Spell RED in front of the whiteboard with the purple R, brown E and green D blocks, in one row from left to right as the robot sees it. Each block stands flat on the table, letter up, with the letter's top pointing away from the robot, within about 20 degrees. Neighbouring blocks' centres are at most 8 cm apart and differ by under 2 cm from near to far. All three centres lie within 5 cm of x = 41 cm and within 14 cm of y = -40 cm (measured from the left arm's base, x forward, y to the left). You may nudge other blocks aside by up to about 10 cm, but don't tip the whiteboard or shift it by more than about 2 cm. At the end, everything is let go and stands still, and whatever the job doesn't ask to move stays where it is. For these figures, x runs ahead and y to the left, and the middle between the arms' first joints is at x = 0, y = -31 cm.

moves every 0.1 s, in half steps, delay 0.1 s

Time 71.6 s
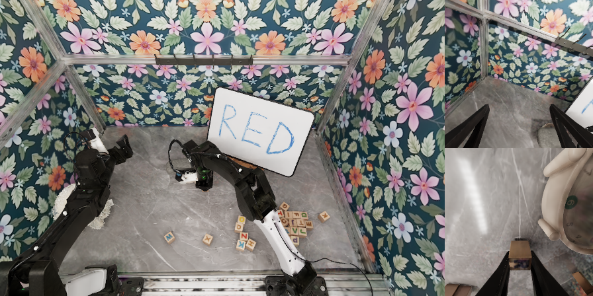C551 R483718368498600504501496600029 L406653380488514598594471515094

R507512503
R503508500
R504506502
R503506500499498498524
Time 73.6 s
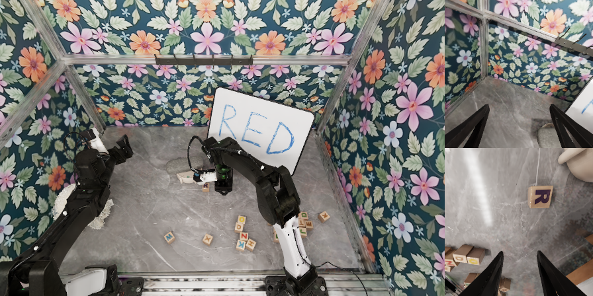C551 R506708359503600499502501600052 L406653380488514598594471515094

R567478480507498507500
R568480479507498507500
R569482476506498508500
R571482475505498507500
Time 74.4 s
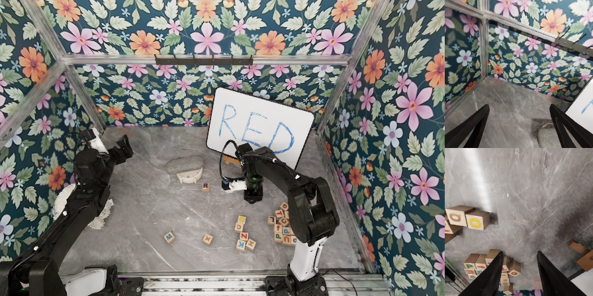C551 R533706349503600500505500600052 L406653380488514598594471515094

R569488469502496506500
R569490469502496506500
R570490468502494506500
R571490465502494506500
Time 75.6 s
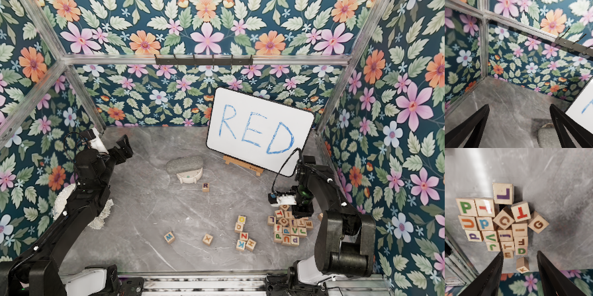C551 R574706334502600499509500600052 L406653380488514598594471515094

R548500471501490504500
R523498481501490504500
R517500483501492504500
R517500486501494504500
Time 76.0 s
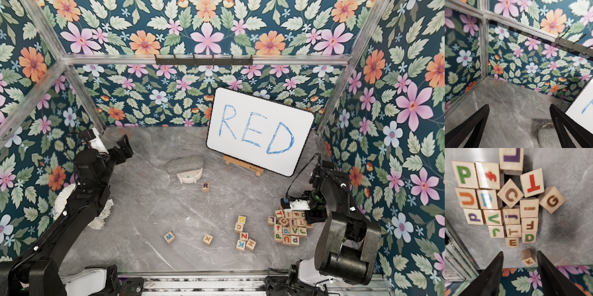C551 R582706331502600499508501600052 L406653380488514598594471515094

R511500488501496504500
R511500488
R509502489
R505502489
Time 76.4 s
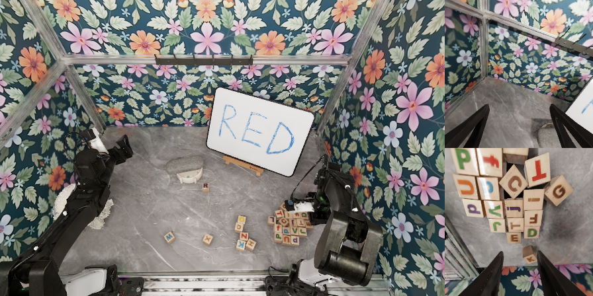C551 R585707329502600499507501600052 L406653380488514598594471515094

R503502491
R501504492
R500504493
R501506492
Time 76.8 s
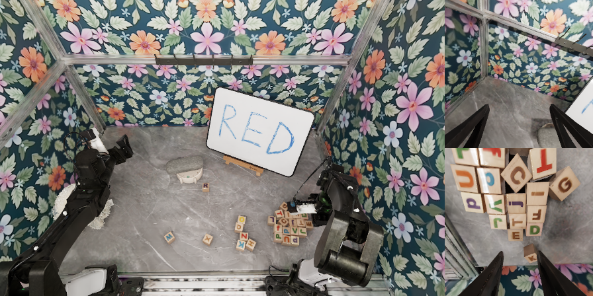C551 R587707328502600499507501600052 L406653380488514598594471515094

R501506492
R501512492498500504500
R500514493
R495512493
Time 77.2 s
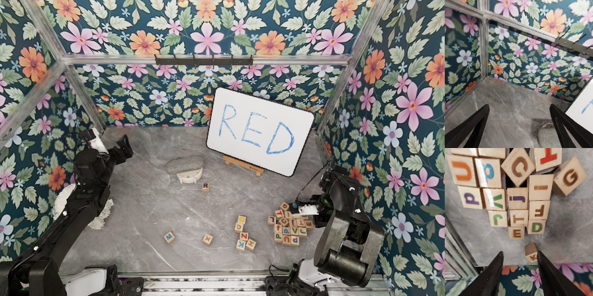C551 R589708328502600499507500600052 L406653380488514598594471515094

R494510495
R494506495
R494506495
R493504493
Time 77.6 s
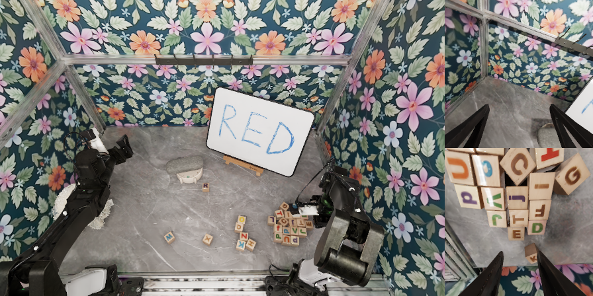C551 R589709328502600500506500600052 L406653380488514598594471515094

R493504493
R493504493
R494504495
R494502495
R495500496
R495500496
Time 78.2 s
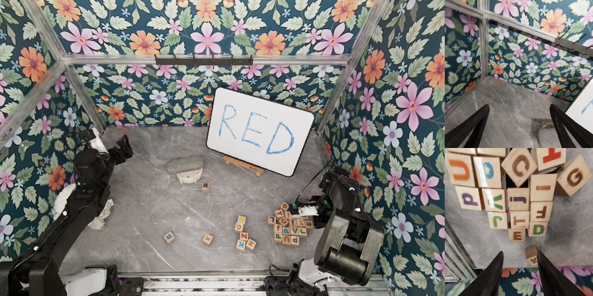C551 R588710328501600499506501600052 L406653380488514598594471515094

R498500497
hold
hold
hold
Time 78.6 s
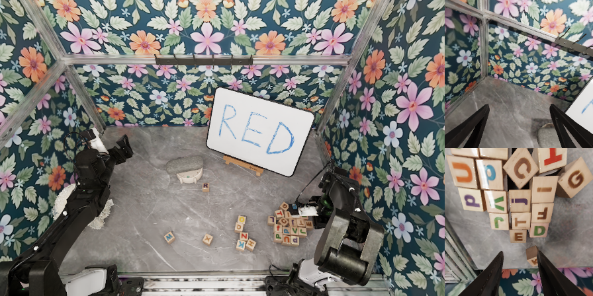C551 R588710327500600498506502600052 L406653380488514598594471515094

hold
R500512497
R504524495502502499500
R505522497
R507522507
R507520514508500497500
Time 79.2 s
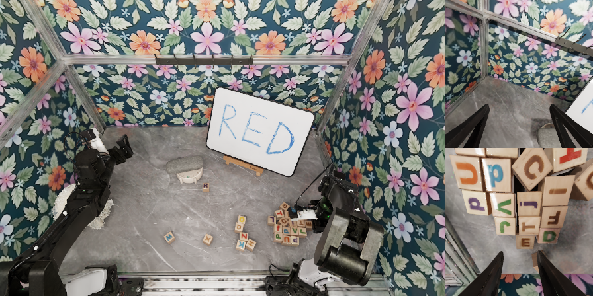C551 R587713325499600496507504600052 L406653380488514598594471515094

R507524514506500498500
R506518513
R506514515505500497500
R503514515505500497500
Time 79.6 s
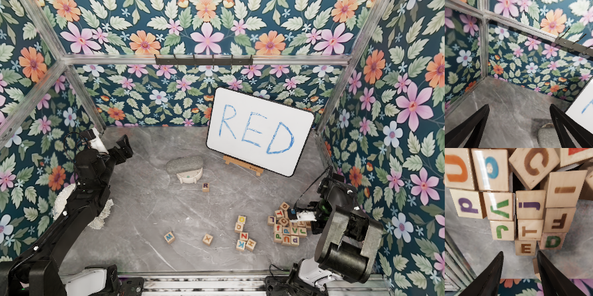C551 R587716325499600496508504600052 L406653380488514598594471515094

R501518512
R500520510
R501516512505500497500
R503508515505500497500
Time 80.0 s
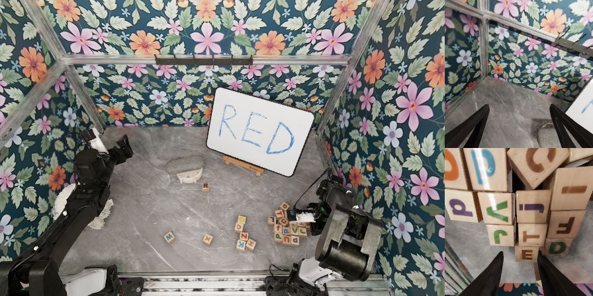C551 R587719324499600496507504600052 L406653380488514598594471515094

R503504515505500497500
R502502513
R502500513
R501500512
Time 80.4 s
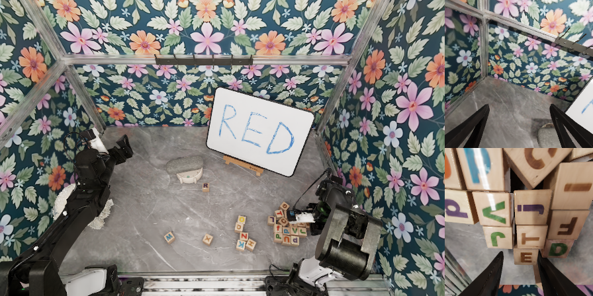C551 R587719325499600497507503600052 L406653380488514598594471515094

R501500509
R502500506
R502500503
hold
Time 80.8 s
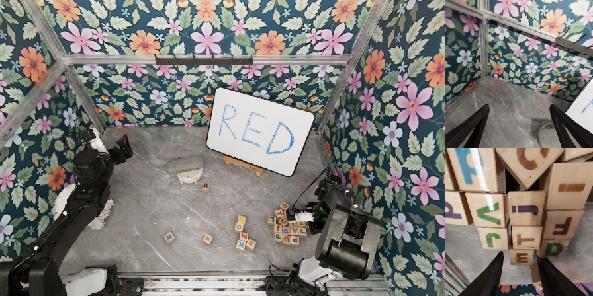C551 R587719326500600498507502600052 L406653380488514598594471515094

hold
hold
R502500499500500500460
R502500499500500500460
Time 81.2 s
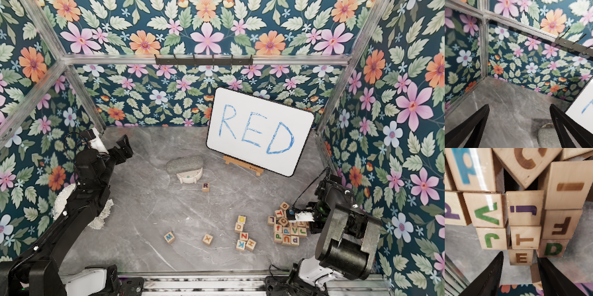C551 R587719326500600498508502600033 L406653380488514598594471515094

R502500499500500500467
R502494499500500500472
R502494499500500500472
R502494499500500500472
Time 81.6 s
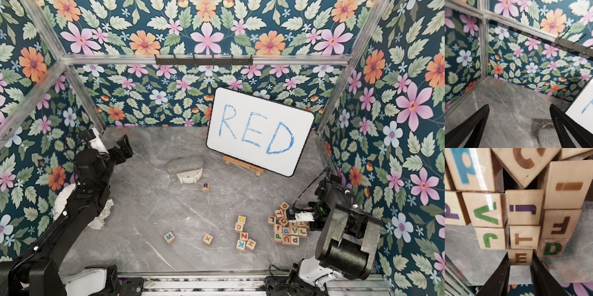C551 R587719326500600499508501600029 L406653380488514598594471515094

R502466499
R502440499
R489420505502510499490
R475412510502522499490
R449430511498530501490
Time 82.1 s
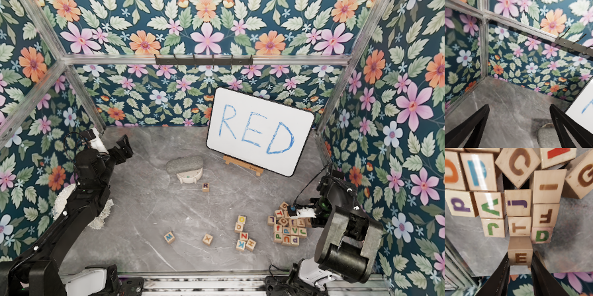C551 R587710329501600500510500599029 L406653380488514598594471515094

R433450512497538502490
R425468515497544502490
R426476520498548501490
R429480528500550500490
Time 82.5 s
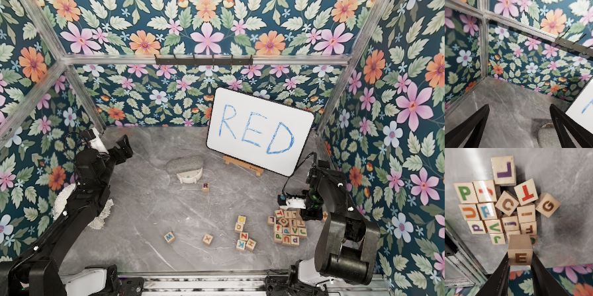C551 R575705332501600498524502597029 L406653380488514598594471515094

R430484532500550500490
R429492535500552500490
R429494535500552500490
R429494535502552499490
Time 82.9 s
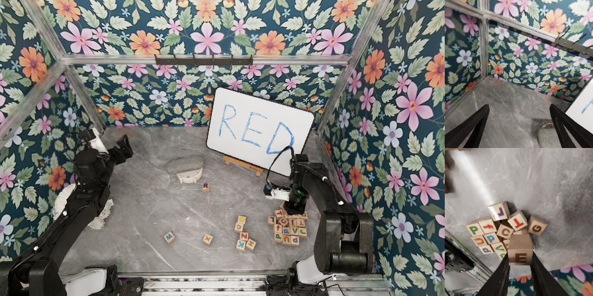C551 R562705337501600497543502590029 L406653380488514598594471515094

R430492539502552499490
R428492540503552498490
R429494542503550498490
R428494540504550499490
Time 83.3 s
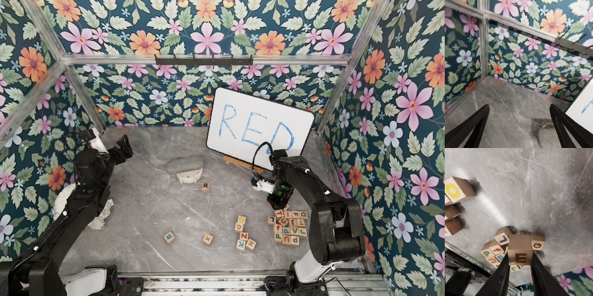C551 R549705343501600497560502580029 L406653380488514598594471515094

R429494542504550499490
R429494542504550499490
R428494543503550500490
R428494540502548499490
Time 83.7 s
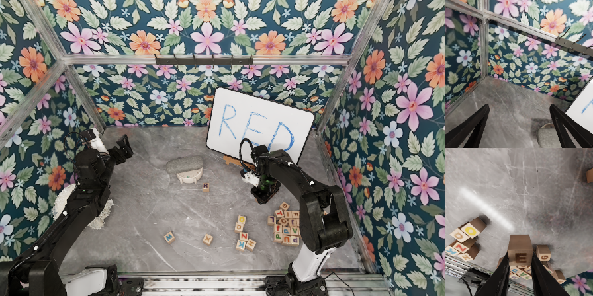C551 R537705349501600497575501566029 L406653380488514598594471515094

R428494540502548499490
R427494539502548499490
R427494539502548499490
R426496537502548499490
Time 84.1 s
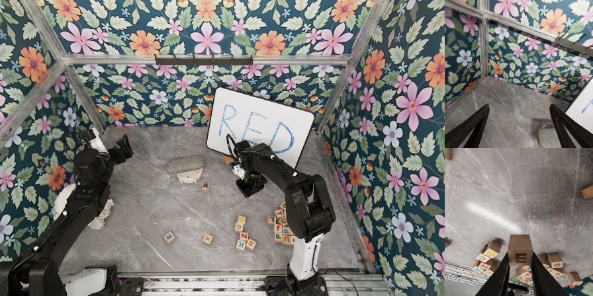C551 R524706355501600497587500549029 L406653380488514598594471515094

R426496537502546499490
R427498536502546499490
R429500535502546499490
R429506535502546499490
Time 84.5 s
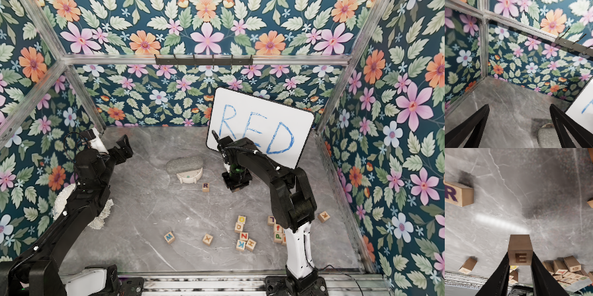C551 R511706361501600497595500531029 L406653380488514598594471515094

R431512534502546499490
R456510524500534497490
R465518520500532497490
R473522517500530497490
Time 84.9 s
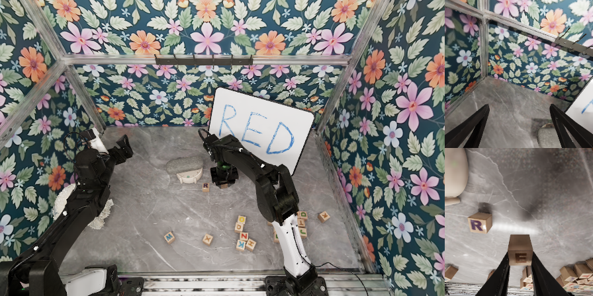C551 R502709365501600497599499514029 L406653380488514598594471515094

R469524522502528499490
R477520516502520499490
R486520512503514500490
R495518511504508499490
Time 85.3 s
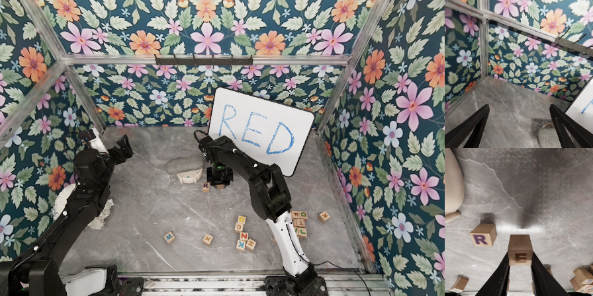C551 R499713366502600495600498503029 L406653380488514598594471515094

R495522511506506501490
R497526509
R497528509
R495524511
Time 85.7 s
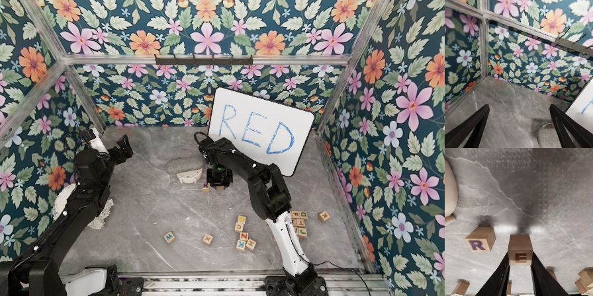C551 R499715366501600496600499501029 L406653380488514598594471515094

R495526511504502499490
R497526509
R497520509
R499518508
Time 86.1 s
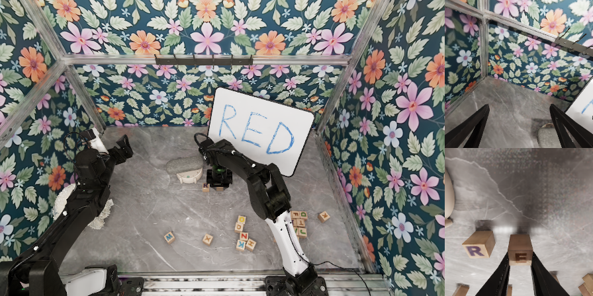C551 R498717367501600496600499500029 L406653380488514598594471515094

R499514508
R500512507
R499512506
R499512506
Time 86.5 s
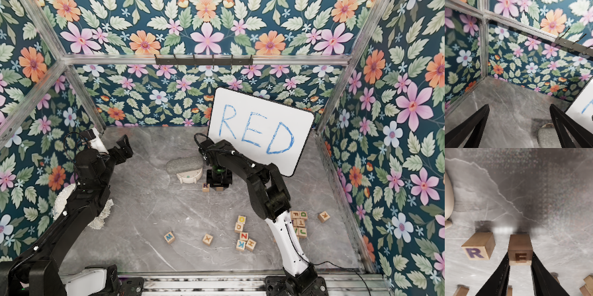C551 R498717367501600497600499500029 L406653380488514598594471515094

R501512504
R501508504
R502504503
hold
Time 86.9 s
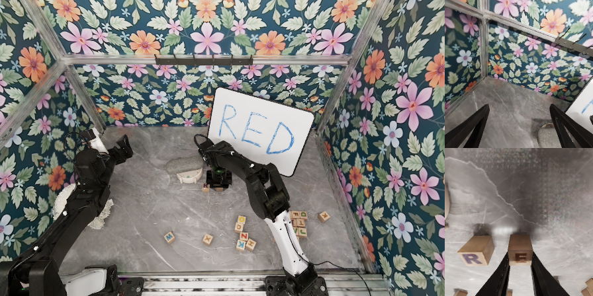C551 R498719367501600497600499500029 L406653380488514598594471515094

hold
hold
hold
hold
hold
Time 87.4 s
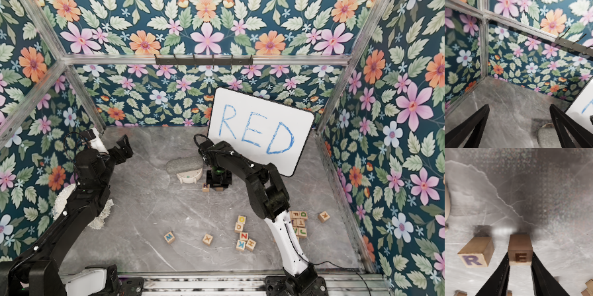C551 R498719368502600498600498500029 L406653380488514598594471515094

R499498498498500501524
R499498498498500501524
R499498498498500501520
hold
hold
